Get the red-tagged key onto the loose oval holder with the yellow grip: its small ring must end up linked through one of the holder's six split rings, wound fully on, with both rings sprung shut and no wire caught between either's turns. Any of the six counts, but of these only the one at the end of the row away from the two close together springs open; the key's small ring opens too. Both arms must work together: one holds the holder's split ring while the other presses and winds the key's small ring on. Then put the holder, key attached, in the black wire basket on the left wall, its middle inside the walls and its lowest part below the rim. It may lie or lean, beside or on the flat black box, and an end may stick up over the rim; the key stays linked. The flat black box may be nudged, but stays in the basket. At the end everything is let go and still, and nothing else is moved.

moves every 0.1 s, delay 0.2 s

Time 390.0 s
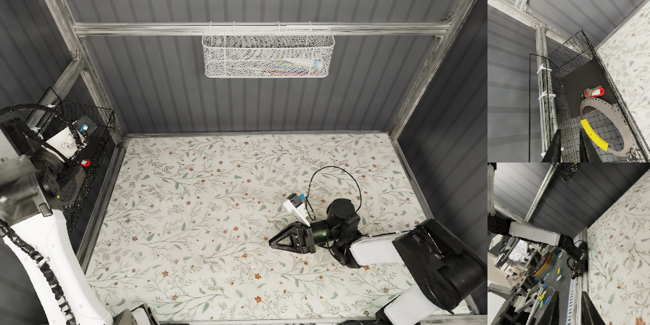C551 R516680327403500477486579560023 L400617354467548582560577479018

L500498495
L500498495
L501497495
L501496496
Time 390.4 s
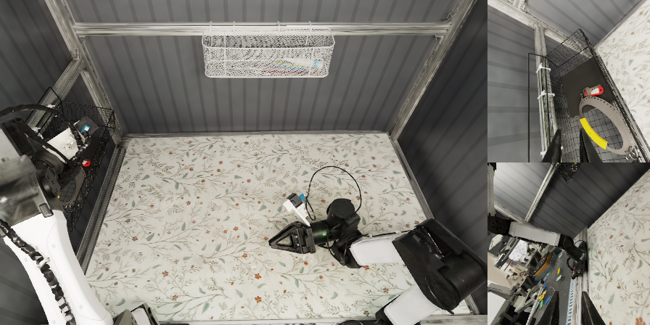C551 R516680327403500477486579560023 L400618353467549581560577478018

L501496497
L501498499
hold
hold
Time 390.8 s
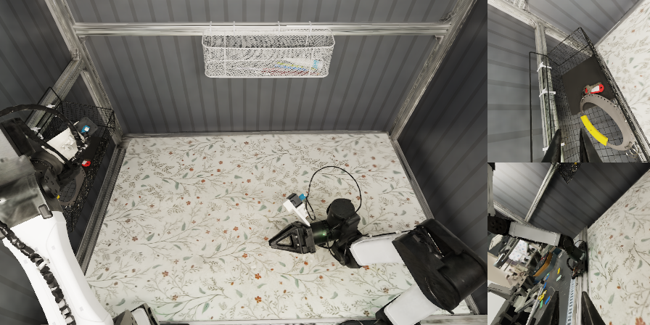C551 R516680327403500477486579560023 L400617352466549580559578478018

hold
hold
hold
hold
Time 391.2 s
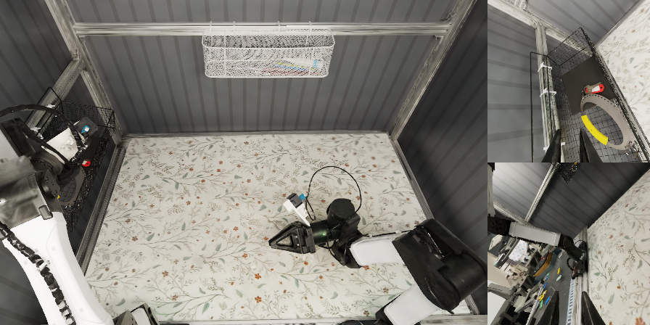C551 R516680327403500477486579560023 L400616352466548581559578478018

hold
hold
hold
hold
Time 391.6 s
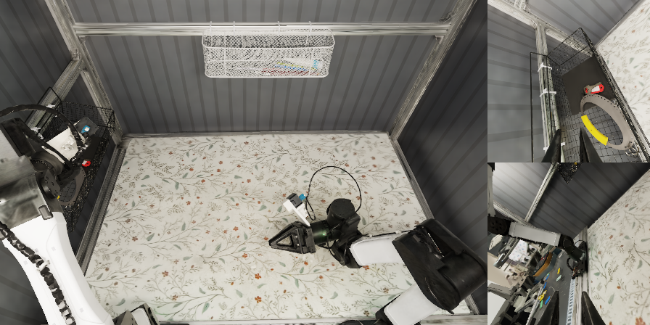C551 R516680327403500477486579560023 L400616352466548581559578478018

hold
hold
hold
hold
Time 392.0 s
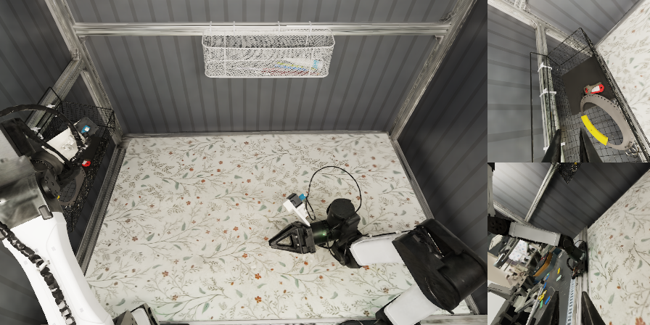C551 R516680327403500477486579560023 L400616352466548581559578478018

done
